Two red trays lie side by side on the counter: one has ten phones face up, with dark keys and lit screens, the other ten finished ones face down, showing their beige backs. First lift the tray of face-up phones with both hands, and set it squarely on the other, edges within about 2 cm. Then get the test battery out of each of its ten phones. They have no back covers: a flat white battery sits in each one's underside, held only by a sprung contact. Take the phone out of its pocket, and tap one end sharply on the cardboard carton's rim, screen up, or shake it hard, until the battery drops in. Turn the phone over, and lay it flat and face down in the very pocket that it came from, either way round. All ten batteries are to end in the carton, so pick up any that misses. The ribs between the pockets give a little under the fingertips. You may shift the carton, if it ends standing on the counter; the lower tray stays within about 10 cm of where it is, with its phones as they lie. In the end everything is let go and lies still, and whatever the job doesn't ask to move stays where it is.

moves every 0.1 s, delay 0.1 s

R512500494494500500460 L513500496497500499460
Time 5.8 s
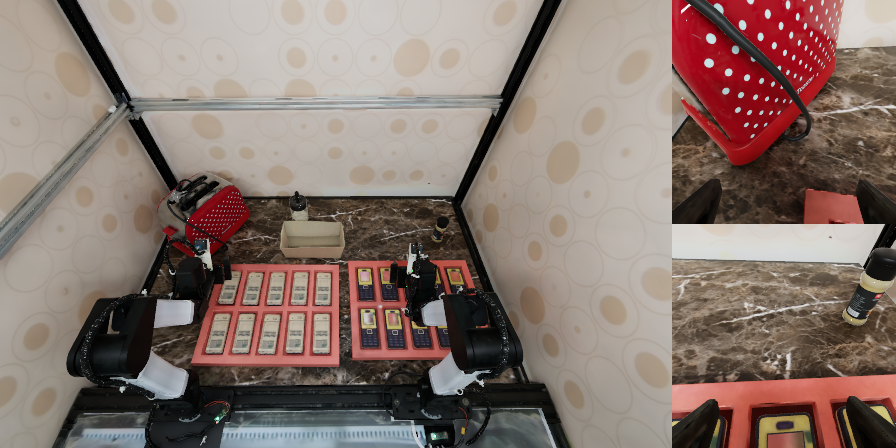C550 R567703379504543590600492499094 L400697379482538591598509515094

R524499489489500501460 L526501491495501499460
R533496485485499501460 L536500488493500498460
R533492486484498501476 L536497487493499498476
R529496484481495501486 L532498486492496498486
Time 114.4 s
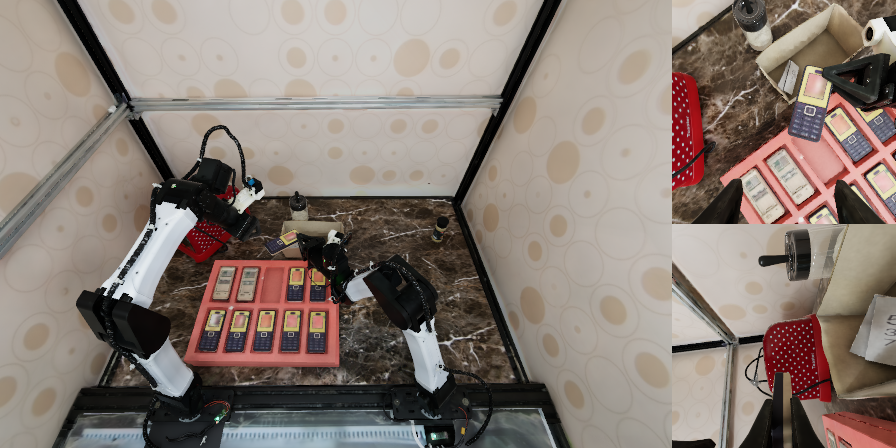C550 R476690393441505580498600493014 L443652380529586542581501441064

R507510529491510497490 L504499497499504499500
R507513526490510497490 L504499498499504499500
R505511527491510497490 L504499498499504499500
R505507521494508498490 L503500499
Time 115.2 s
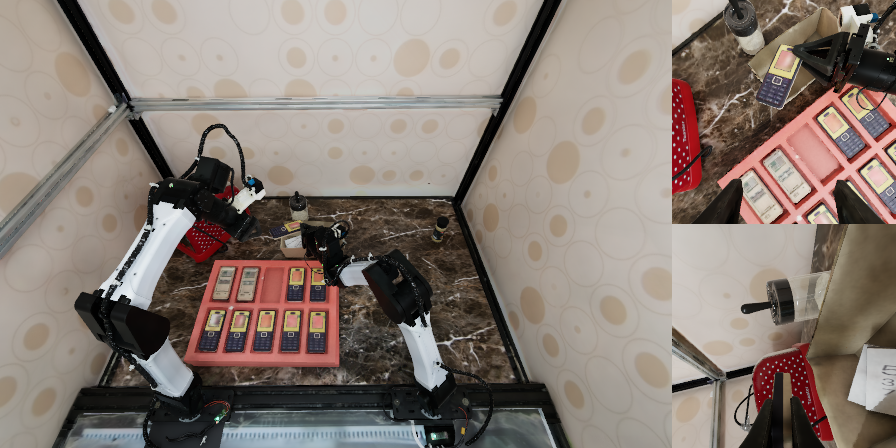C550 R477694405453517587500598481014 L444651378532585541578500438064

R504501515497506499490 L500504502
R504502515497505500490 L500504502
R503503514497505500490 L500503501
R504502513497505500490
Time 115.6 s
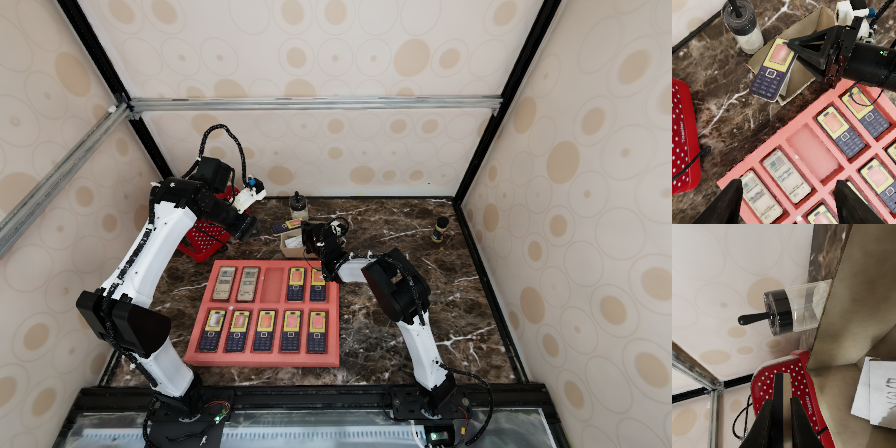C550 R478694407456520588500598478014 L444652379532586540578499438064

R503500510498504500490
R502498507499503500490
R502497506
R502497506
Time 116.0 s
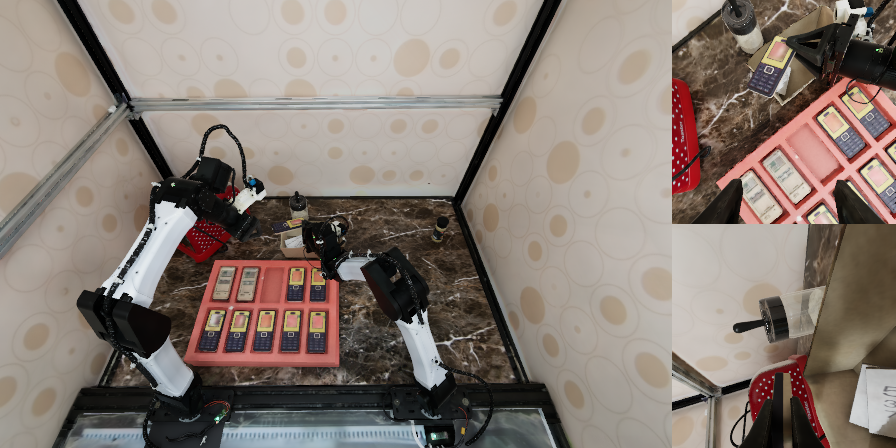C550 R478695409458522588500597476014 L445652379532586540578499438064

R502496506510497479490
R501496505521491459490
R501498503529486441490
R501500502533483432490
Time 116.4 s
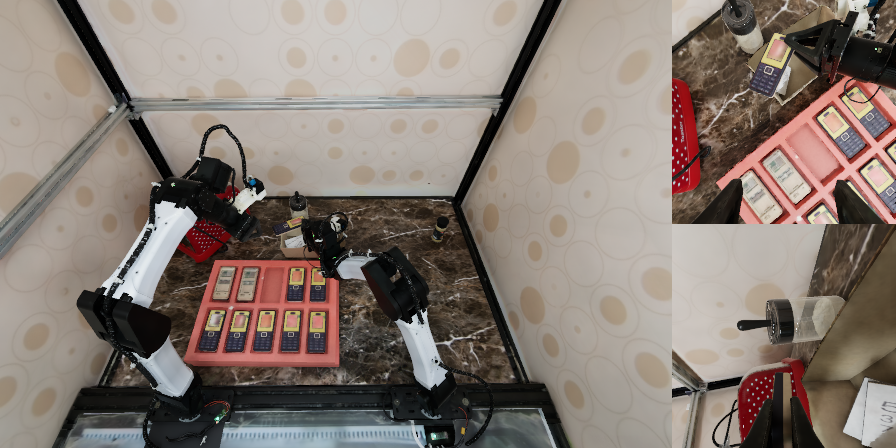C550 R479694410458521588520597486014 L445652379532586540578499438064

R501500502515493469490
R501500502496503508490
R505508501478511537490
R504507500470515555490
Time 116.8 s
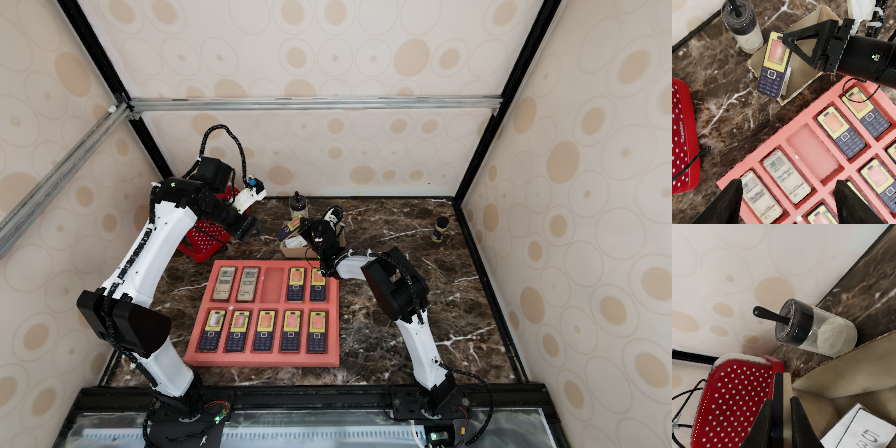C550 R479692411457519588542591502014 L445652379532586540578499438064

R502506500487507523490
R501504500505498487490
R501504500520489456490
R501504499529485439490
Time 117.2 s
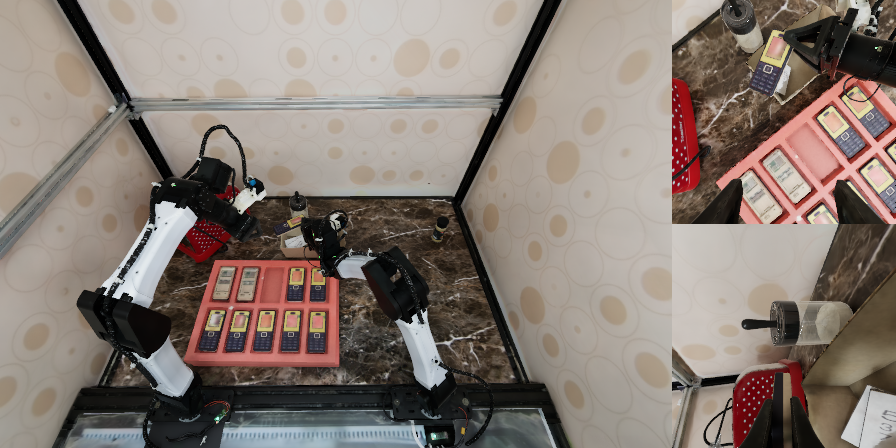C550 R479693411459520589525596489014 L444652379532586540578499438064

R500503499513493472490
R500503499495503510490
R504510500477511538490
R504508500469515556490
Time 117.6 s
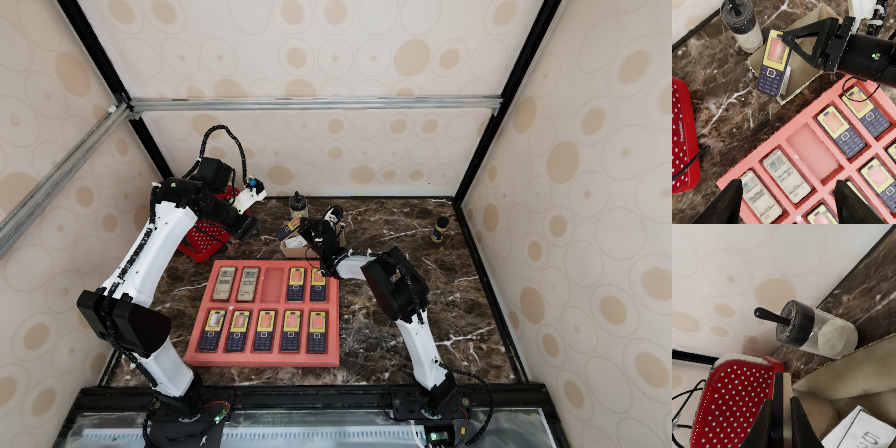C550 R479692411457518588543590502014 L444652379532586540578499438064

R503507500486507524490
R502505500505497487490
R501504499520489456490
R501504499528485439490
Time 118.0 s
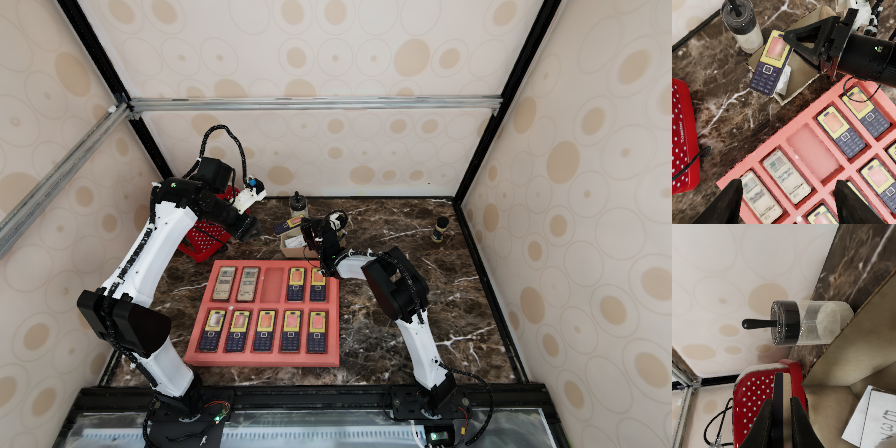C550 R479693411458520589525596490014 L445652379532586540578499438064

R501504499512493472490
R501504499494503510490
R504509499478511538490
R504508499470515556490
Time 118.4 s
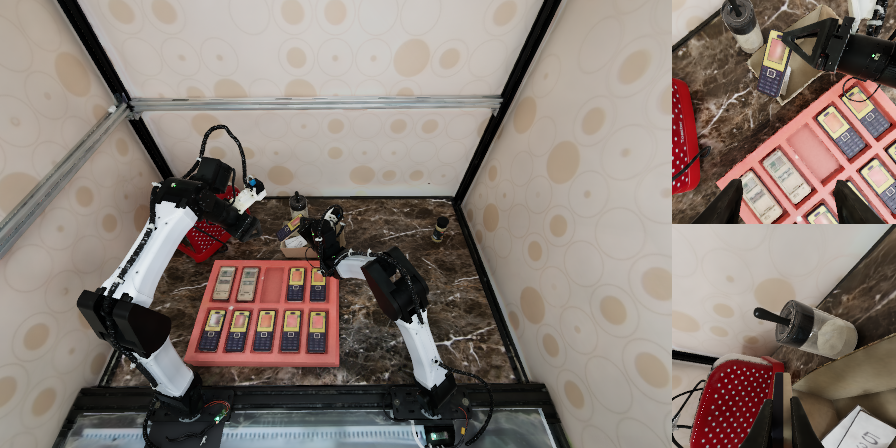C550 R479692411457519588543590502014 L445652379532586540578499438064

R503507499486507524490
R502506499504498487490
R502506499520490456490
R502506499528485439490
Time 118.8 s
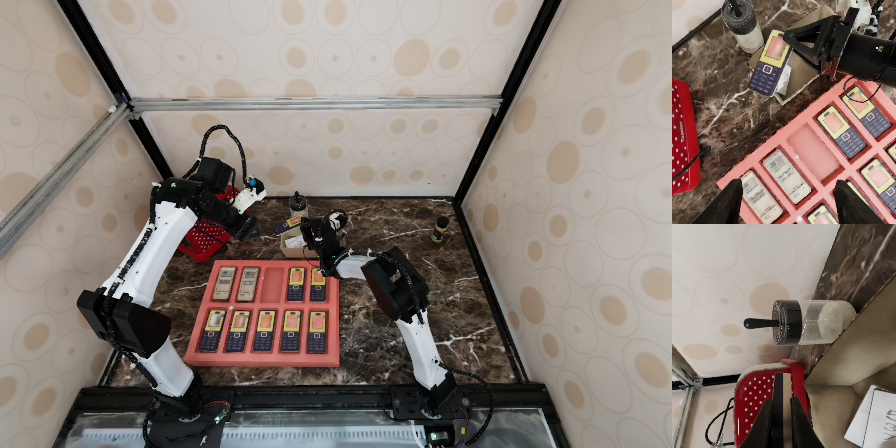C550 R479693411458520589524596490014 L444652379532586540578499438064

R502506499512493472490
R502505499494503509490
R504509499478511538490
R503509499470515556490
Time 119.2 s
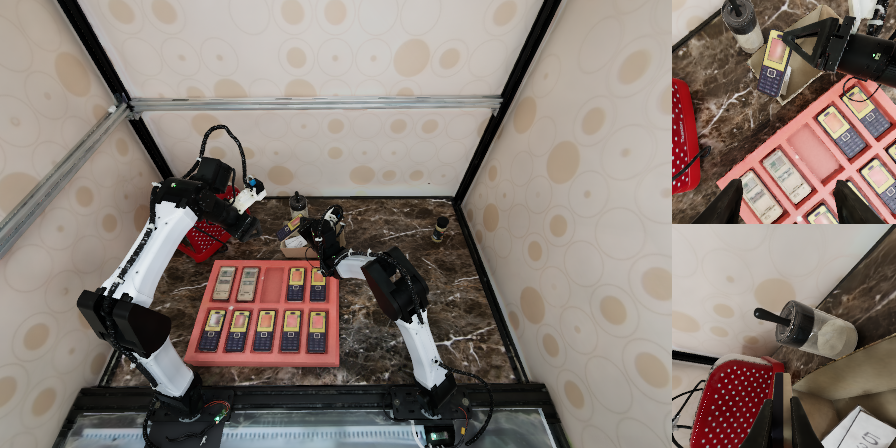C550 R479692412457518588543590502014 L444652379532586540578499438064

R503507499486507524490
R502506499504497487490
R502506499520489456490
R502506499528485439490
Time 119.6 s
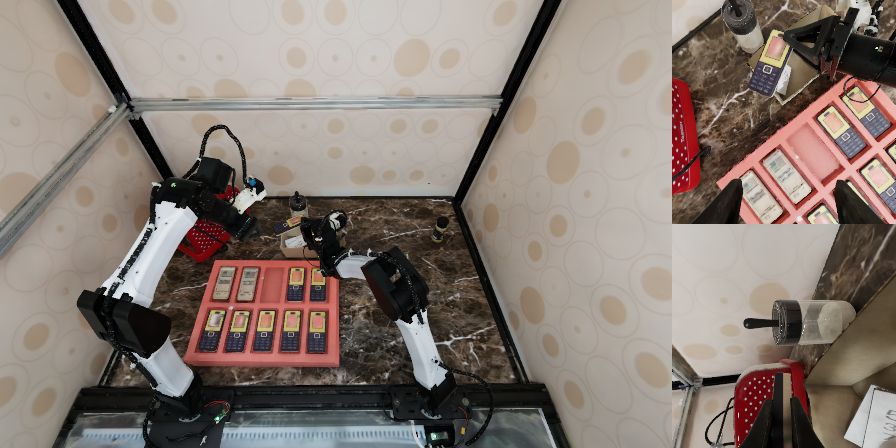C550 R479693411458520589524596490014 L444652379532586540578499438064

R502505499512493472490
R502505499494503509490
R504509499478511538490
R503509499470515556490
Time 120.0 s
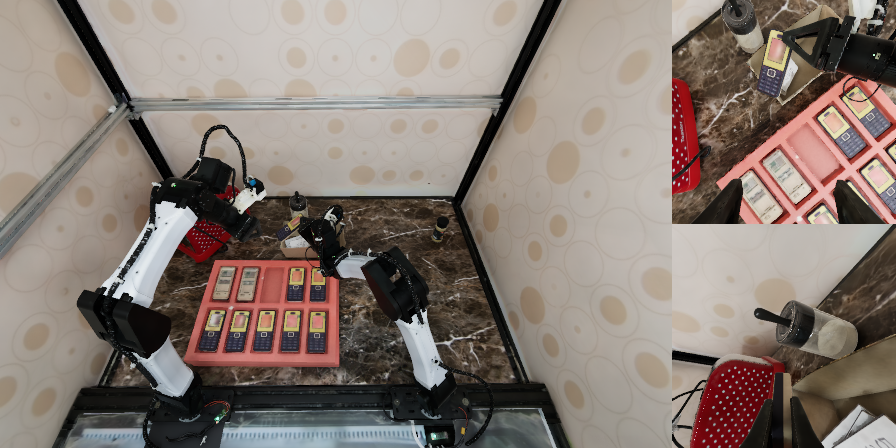C550 R479692412457518588543590502014 L444652379532586540578499438064

R503508499476512544490
R503507499484508528490
R502508499491504514490
R503508499494502506490
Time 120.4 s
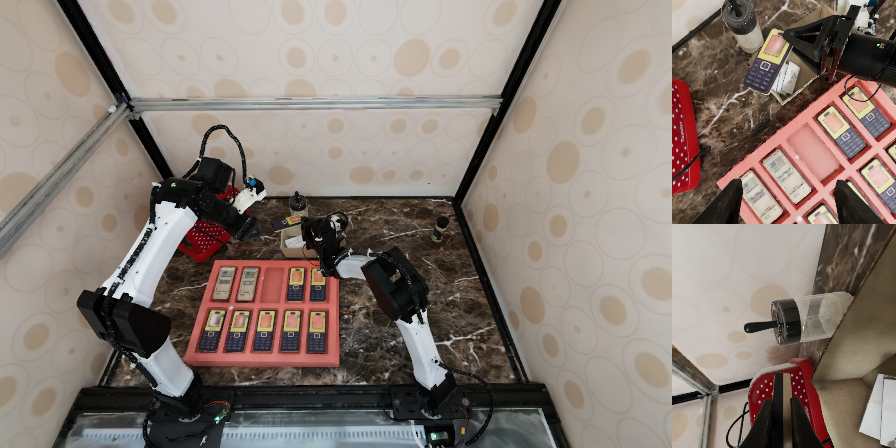C550 R478693411459520589504598480014 L444652379532586540578499438064

R502507499496501503490
R502507499497501501490
R501507498
R501506498
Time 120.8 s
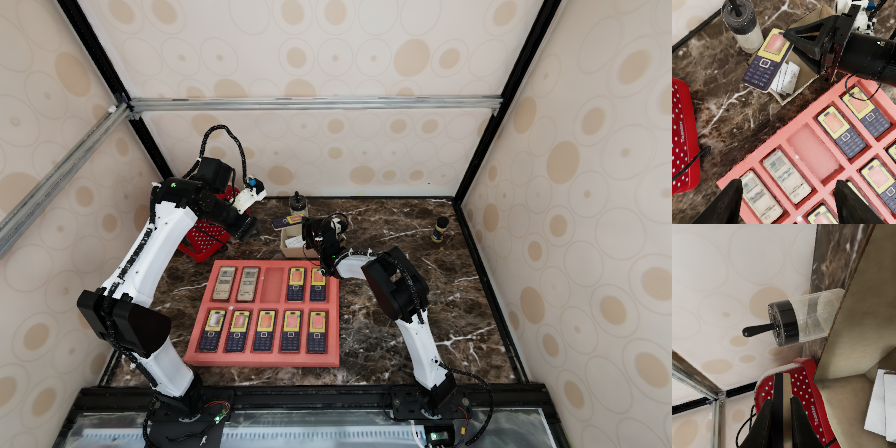C550 R478693411459521589499597477014 L444652379532586540578499438064

R501505498
R501505498
R501504499
R500502499
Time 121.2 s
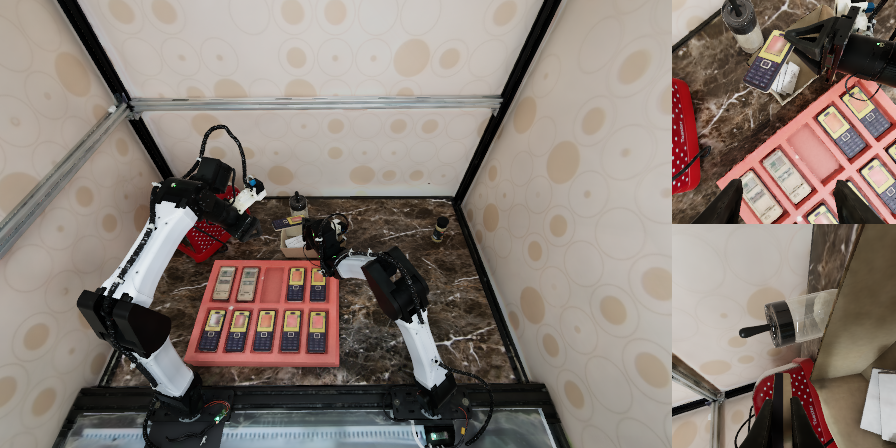C550 R478694410460522589499597476014 L444652379532586540578499438064

hold
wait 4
R495490490504498497490
R491479480507496494490
R488467473510495493490
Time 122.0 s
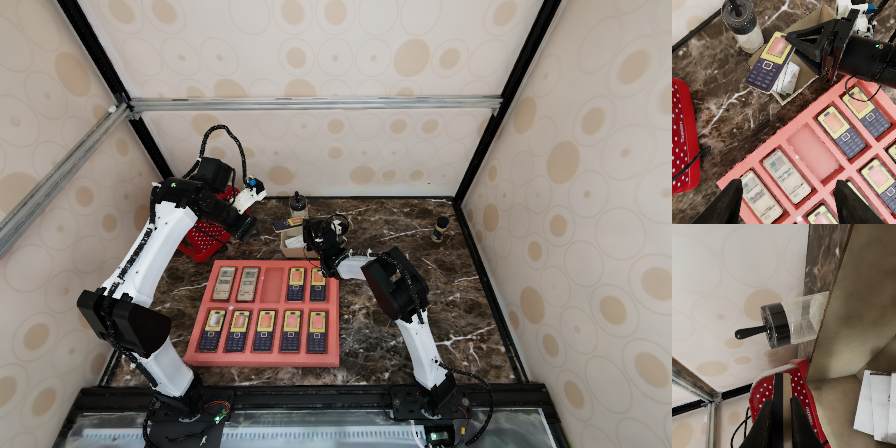C550 R479696409460524589502597475014 L444652379532586540578499438064

R486456478511495497490
R485439478514495499490
R486436476515495499490
R487438471515495497490
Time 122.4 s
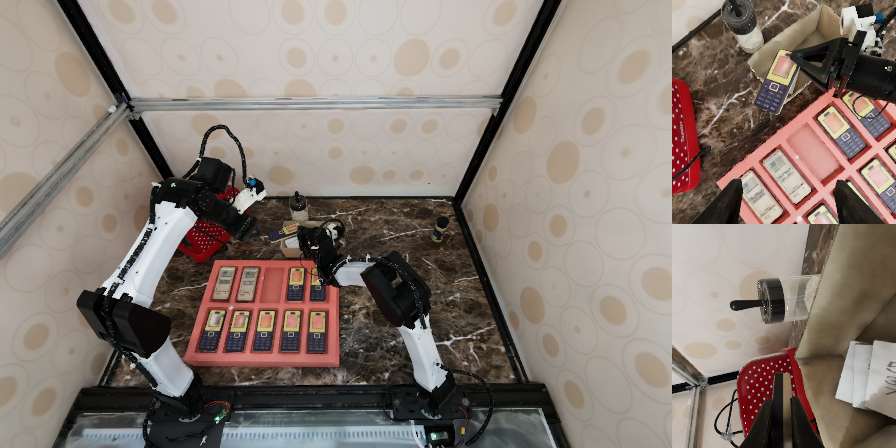C550 R475694402457523587511597480014 L444652379532586540578499438064

R489447477512495499490
R488450475513495498490
R488454472513495497490
R487458468517493494490
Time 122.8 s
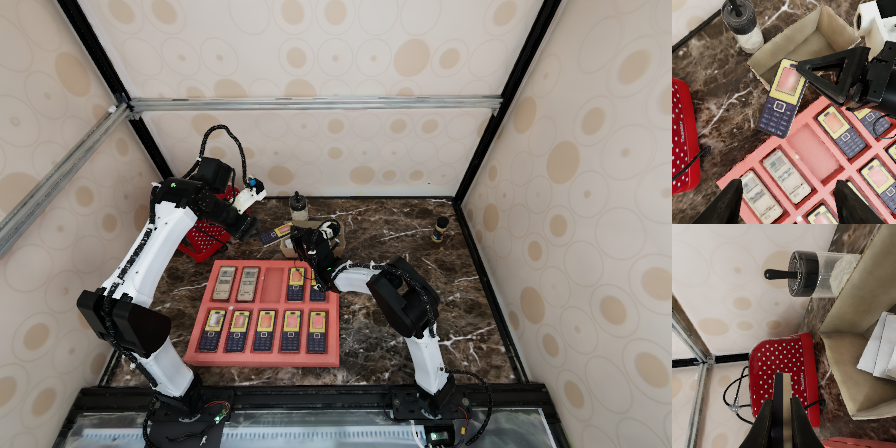C550 R472685394453518586518598489014 L444652379532586540578499438064

R484457467520490492490
R485457468524489491490
R487458470525488490490
R485458466526487490490
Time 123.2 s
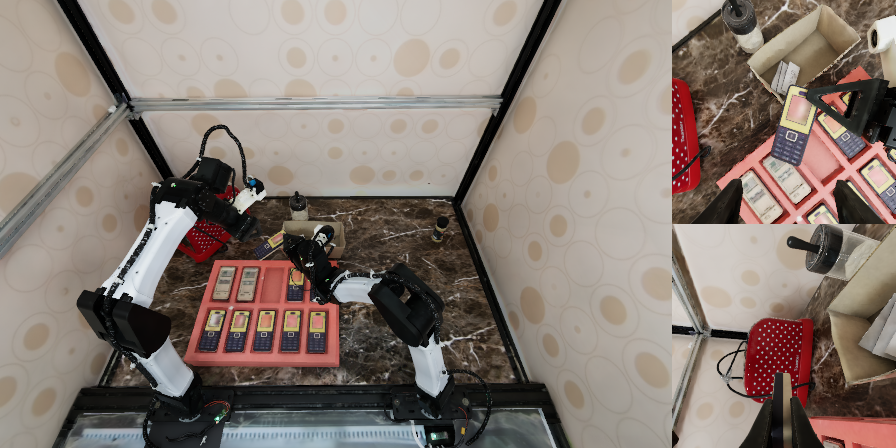C550 R468682385447514584531595504014 L444652379532586540578499438064

R481457463526486491490
R479456460527485491490
R479456459527484491490
R481458458526484491490
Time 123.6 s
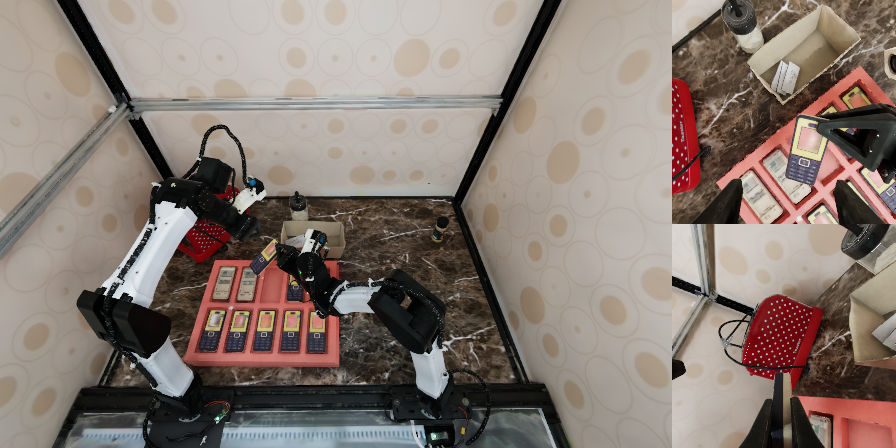C550 R464680376438508578544586526014 L444652379532586540578499438064

R481458459526485491490
R481459458526485491490
R481461458526484491490
R487464469538488479490
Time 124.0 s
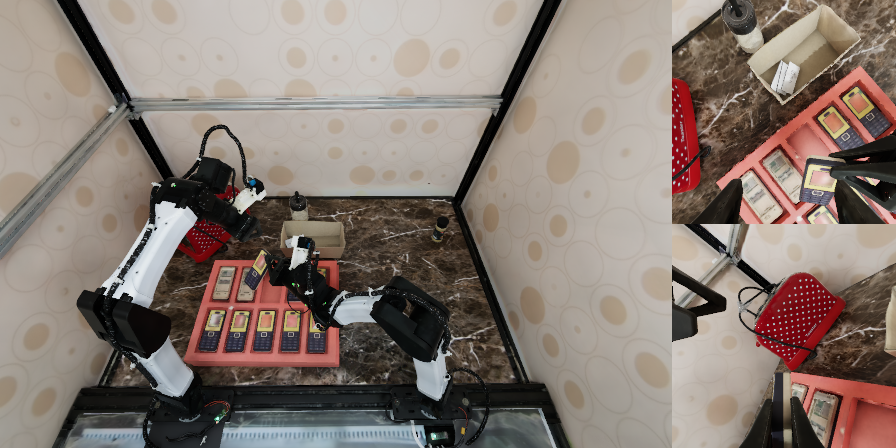C550 R458676365428504569550572548014 L444652379532586540578499438064

R493467481550491468490
R498469490560494460490
R500470493565495456490
R500470494567495454490
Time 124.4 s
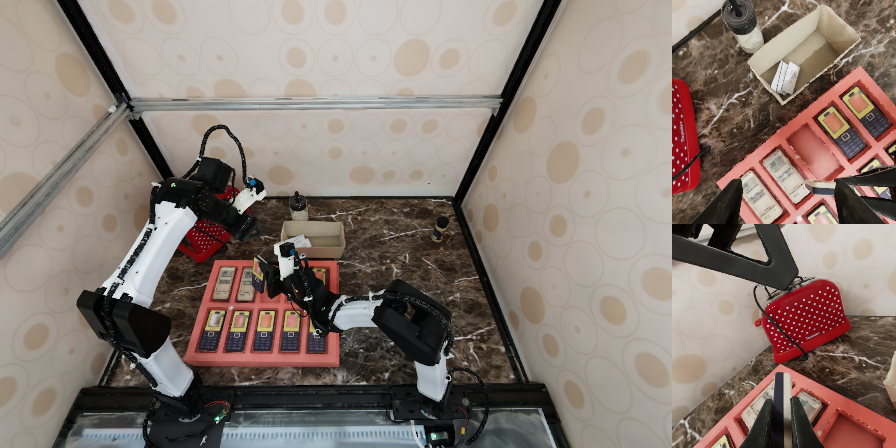C550 R456673361423503563562525574014 L444652379532586540578499438064

R500469494569496453490
R500469494570496452490 L508501494
R500469494570496452490 L516502488
R500470495567496455490 L520503485
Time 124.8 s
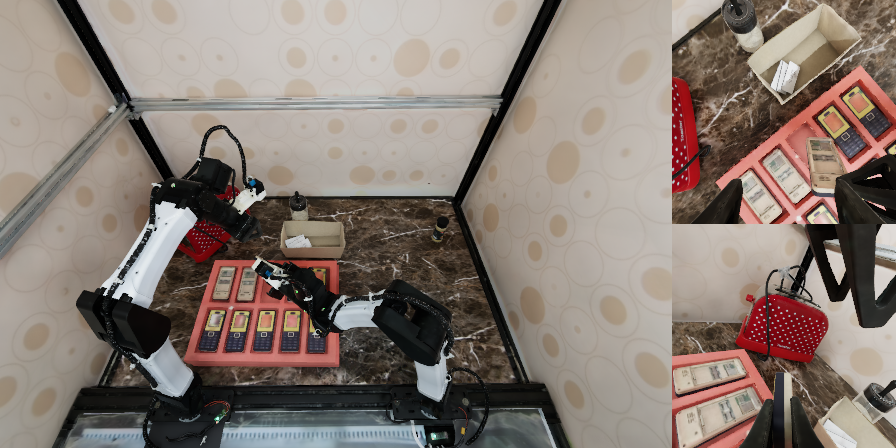C550 R455670360421506561550448569014 L445652378532586539579499438064

R500469495560496460490 L521501486
R500469495552496467490 L517500490
R500470494537497480490 L510500496
R500470494531497485490 L508501498
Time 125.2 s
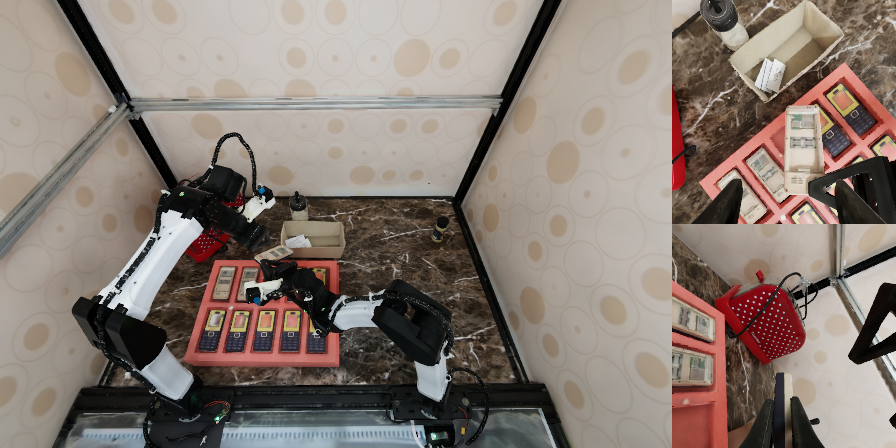C550 R453669358421509561513406531014 L451653373532586539578499437064

R500470495527497488490 L507501498
R500470494526497489490 L508501496
R500470494525497490490 L509500496
R500470494524497490490 L509500496
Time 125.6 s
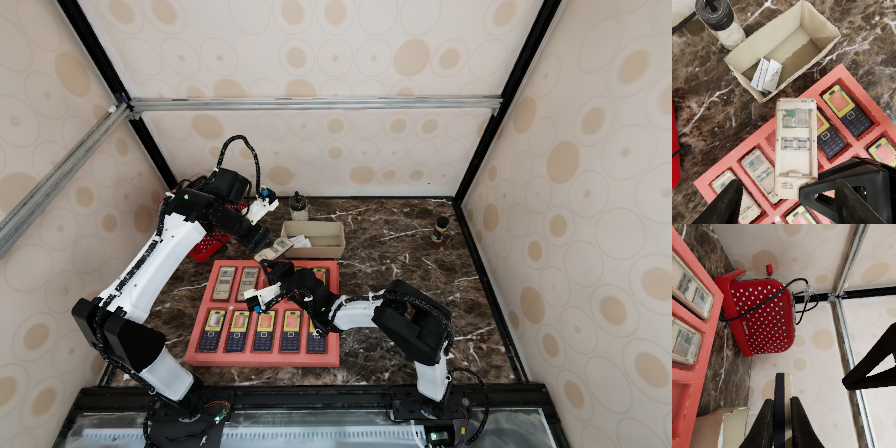C550 R452669357422510561494401508014 L453653371532586539578499438064

R500470495524497491490 L509500496
R500470495520497494490 L507501497
R500470494514497498490 L505500499
R500471494509497502490 L502500501
